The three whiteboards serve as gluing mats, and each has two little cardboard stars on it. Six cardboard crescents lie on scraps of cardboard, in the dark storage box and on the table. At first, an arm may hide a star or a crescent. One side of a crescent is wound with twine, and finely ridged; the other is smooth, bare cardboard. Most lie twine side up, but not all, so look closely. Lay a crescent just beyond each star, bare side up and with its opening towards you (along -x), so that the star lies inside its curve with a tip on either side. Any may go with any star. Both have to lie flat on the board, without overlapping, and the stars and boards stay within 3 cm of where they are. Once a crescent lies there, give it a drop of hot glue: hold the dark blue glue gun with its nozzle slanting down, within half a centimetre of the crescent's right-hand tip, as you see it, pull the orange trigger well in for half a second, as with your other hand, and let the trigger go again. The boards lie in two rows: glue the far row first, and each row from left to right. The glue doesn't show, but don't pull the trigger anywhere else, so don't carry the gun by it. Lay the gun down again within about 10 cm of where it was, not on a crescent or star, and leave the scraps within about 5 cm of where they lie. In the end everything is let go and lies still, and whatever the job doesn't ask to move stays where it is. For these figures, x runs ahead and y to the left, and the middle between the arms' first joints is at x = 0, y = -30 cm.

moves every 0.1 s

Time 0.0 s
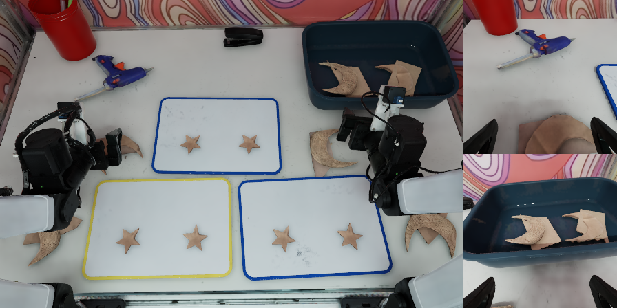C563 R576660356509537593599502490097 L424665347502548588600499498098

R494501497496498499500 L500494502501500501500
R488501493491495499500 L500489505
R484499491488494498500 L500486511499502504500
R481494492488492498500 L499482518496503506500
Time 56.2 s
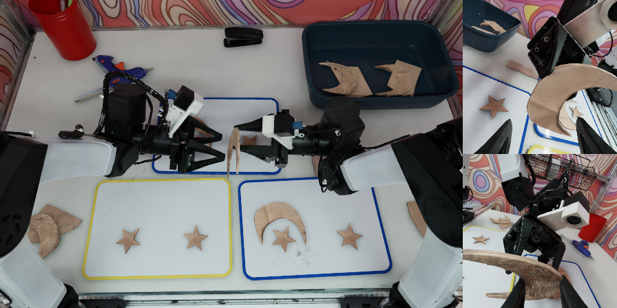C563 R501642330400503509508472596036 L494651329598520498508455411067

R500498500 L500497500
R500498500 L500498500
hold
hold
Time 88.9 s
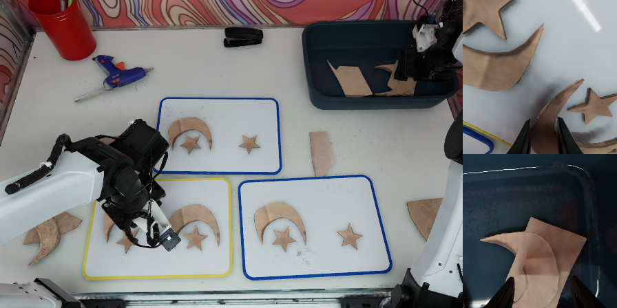C563 R612673390504593537600499491058 L454673302501600501428502431026

R499514498 L497514496
R499514497 L496514495497500502490
R500510497 L496512495497500502490
R500508497 L496511495497500502490
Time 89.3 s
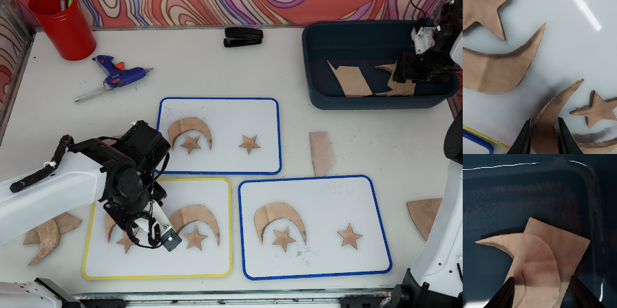C563 R612674390504593537600499491058 L454674302501600501428502431026

R499507497 L496510495
R499507496 L496510495497500501490
R499507496 L496510494497500501490
R499506496 L497508495
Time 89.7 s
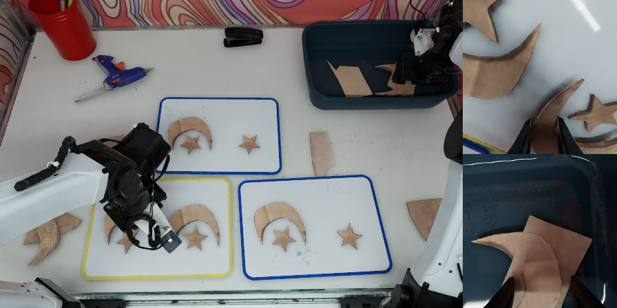C563 R612675390504593537600499491058 L453676301500600500428500431026

R499503498 L499504497
R499503498
R500503498
R500502498
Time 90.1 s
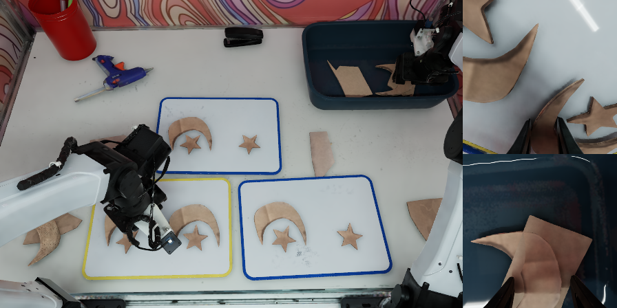C563 R612676390504593537600499491058 L453676301500600499428499431026

R499502498
R499502498
R499502498
R499502498
R499502498
R499502498
R500502498
R500502498499500501469 L500500500500500500514
R500502498499500500469 L500501500500500500507
R498501499499500501484
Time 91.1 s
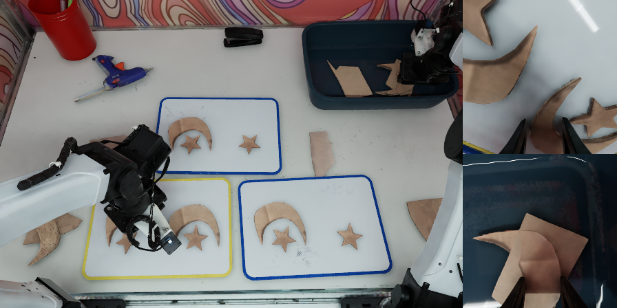C563 R612676390505593537600498491037 L453676301500600499427499431034

R499500500500500500491 L500500500
R499500500500500500491
R499500500500500500491
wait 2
R500493501501500500490 L501493503503500498500
R500486502503500500490 L503486506507500496500
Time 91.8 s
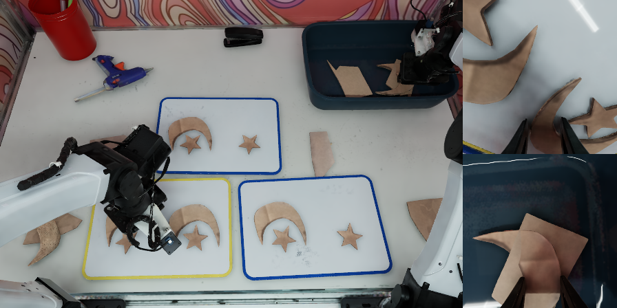C563 R612676390505593537600498491036 L453676301500600500427500431033

R500474504505500499490 L506473510512500493500
R501462505507500498490 L509462514517500490500
R501463505507500498490 L507469512514500492500
R501463505507500498490 L504482507508500496500
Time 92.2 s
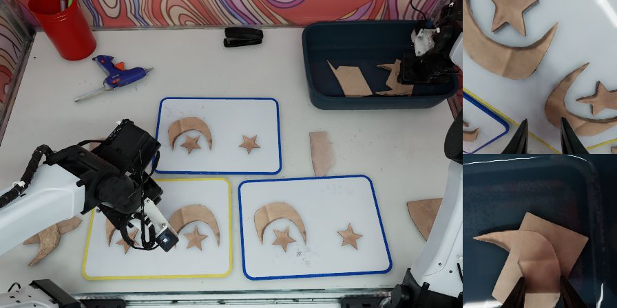C563 R612675390505593537600498491036 L455668303509599513428515432033

R501464506507500498490 L501493504503500499500
R501464506508500498490 L500496503
R501464507508500498490 L500496503
R501466507508500498490 L501496503
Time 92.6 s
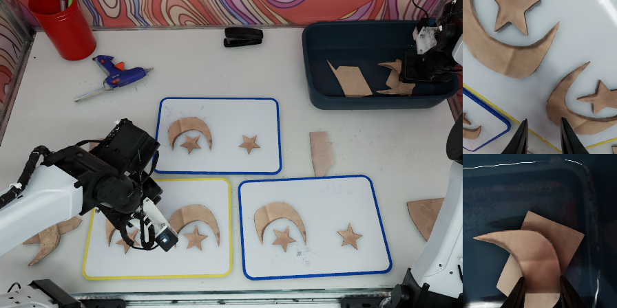C563 R612672389505592538600498491036 L455667304509599513428516432033

R501473508507500498490 L501496503
R501485506504500499490 L500496503
R501497505 L500496503
R500502504 L501496503
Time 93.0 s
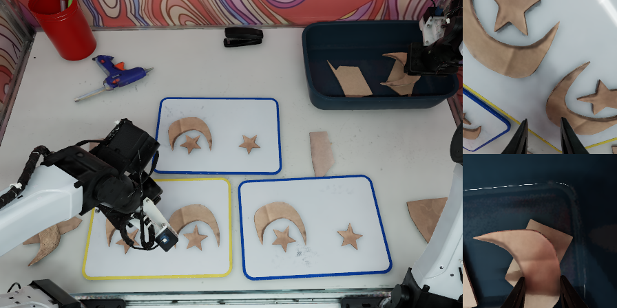C563 R612666390506590542600497491036 L455667304509599513428516432033

R500501504 L501496503
R501502504 L501497503
R500502504 L500497503
R500504502 L500499502
R500507501
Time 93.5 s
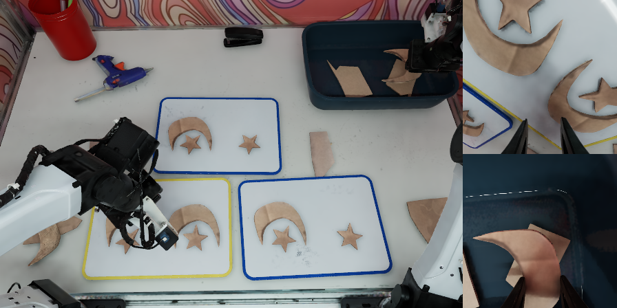C563 R613664391507590544600497491036 L455666304509598515428517433033

R500508500
R500508500
R500507500
R500506499
R500504499
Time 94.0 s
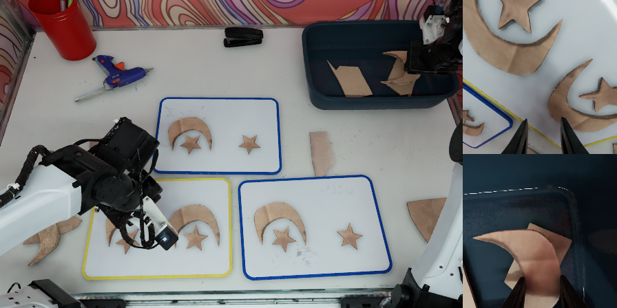C563 R613666391507590543600497491036 L455666304509598515428517433033

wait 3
R499489499 L500495500500495499500
R499477499 L500490500500491499500
R500467498500496500490 L495488499500483498500
R500463496499491500490 L489489498499477498500
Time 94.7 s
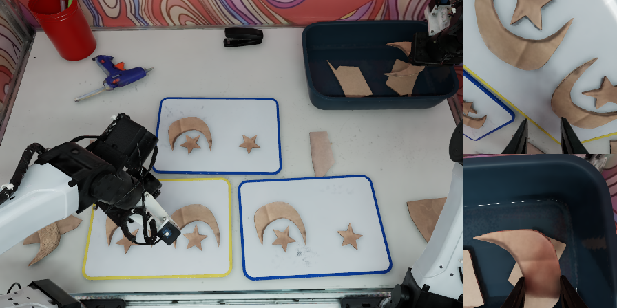C563 R613660393507589545600496491036 L456664305510598516432519429033

R492468490496487500490 L484493495498473498500
R484474485494485501490 L482495495498471498500
R475484480492484502490 L481497495498470498507
R469491478492483502490 L481498494498470498507
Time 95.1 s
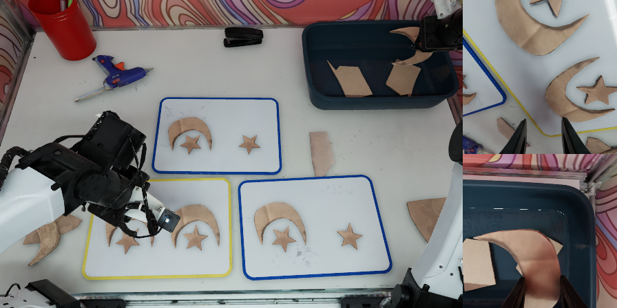C563 R610649393503589546600494504036 L451661305508598520455521413037

R463493478493482502490 L480501493497470498508
R459488480495482502490 L479503492497470498500
R459484478497483502490 L479504491497470498506
R460477478499483501490 L479506490496470498500
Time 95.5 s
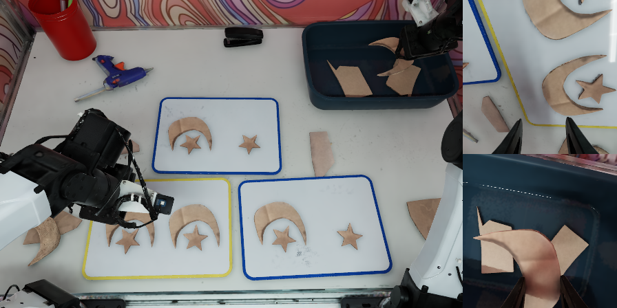C563 R600651390496591540598496519036 L447659305506597522478523405044

R461474478501483501490 L479506490497470498506
R462474480502483501490 L479506490497470497500
R462479480501484501490 L480506490497471497506
R462483481501484501490 L480506490497471497500
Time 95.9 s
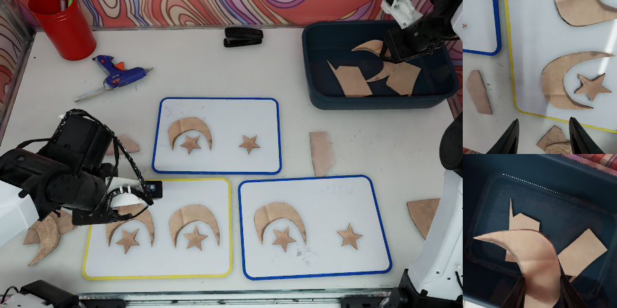C563 R588648386489592538593496535036 L440658304503597523509523403052

R462484482501484501490 L481506491497471497500
R462484482501483501490 L481506490498471497500
R463482483502483502490 L481506491498471497500
R463483481501484502490 L481507490498471497500
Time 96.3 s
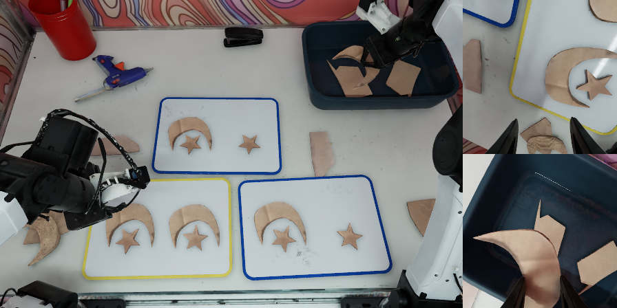C563 R577648383485592535588496548036 L436658304501597524532522408053

R463483480501484502490 L481507491498470497500
R462484479501484502490 L481507491498470497500
R462484478500483502490 L481507491499470497500
R463484478500483502490 L481507491499471497500
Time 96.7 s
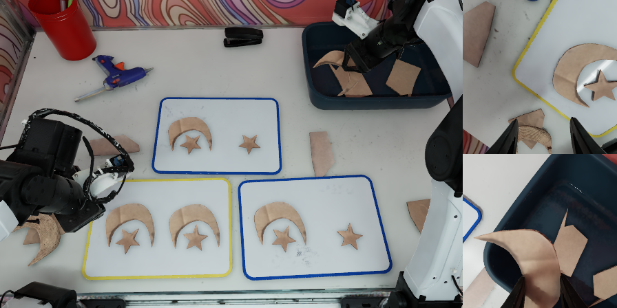C563 R565648380479592532578496562036 L430657303497597525560521423053

R464484478500484502490 L482507491499471497500
R464484476499484502490 L482507492499471497500
R464485475499484502490 L482507492499471497500
R464485474499484502490 L482508492499471497500
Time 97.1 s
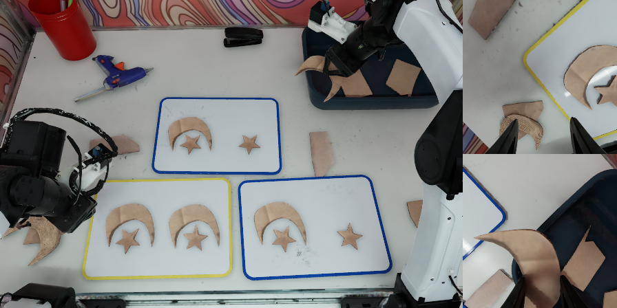C563 R555648378475593529569496572036 L425657302494597525577520440053

R465485475499484502490 L482508492500471497500
R465485474498484502490 L482508492500471497500
R466484475498484502490 L482508492500471497500
R466484476499484502490 L482508493501471497500
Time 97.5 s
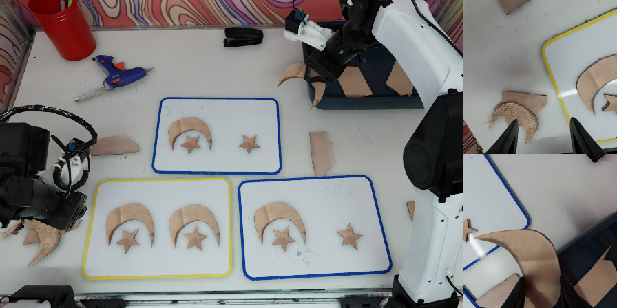C563 R542648373471593523555497583036 L419658301491597524593517467053

R465484478499484502490 L483509493501471497500
R465488478498484502490 L483510493501471497500
R466491478498484502490 L483510494502471497500
R466498479496484502490 L482510496503471497500
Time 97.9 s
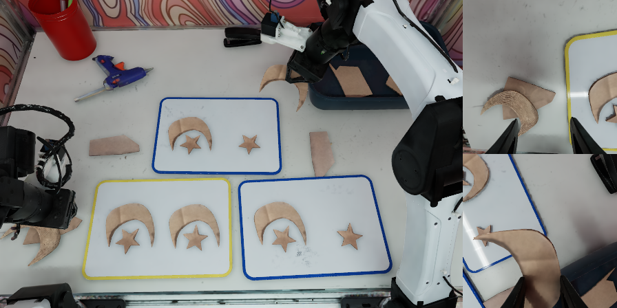C563 R530644369467592521542494591036 L414659300488597522599514493053

R468506478495484501490 L483510497503471497500
R468510479494484500490 L483509498504471497500
R469514478494484500490 L483510498504471498500
R470515480495484501490 L483511498504471498500
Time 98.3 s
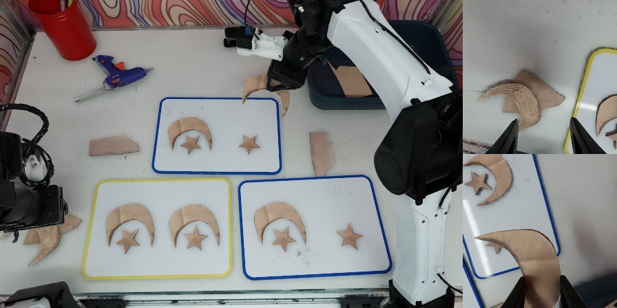C563 R519647366466593514527495596036 L410660299485596522597511521053

R473519481495484501490 L483512498504471498500
R475521482495484501490 L482513499504471498500
R479526485495484501490 L483515499504471498500
R481528487496484501490 L483515499504471498500
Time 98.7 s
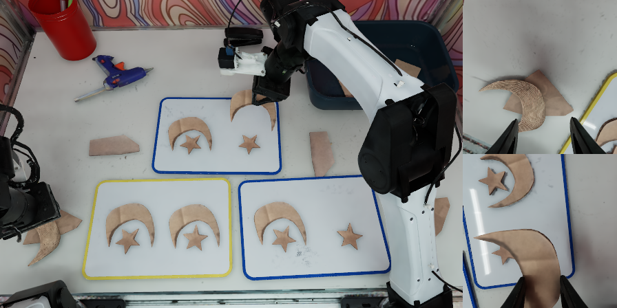C563 R512655362465594506513498599036 L405662299482596521588507546053

R486528490497485502490 L485515499504472498500
R490525492498486502490 L486514499504475499500
R494523492497488502490 L488513499503478499500
R497518490496491501490 L491511499502484500500
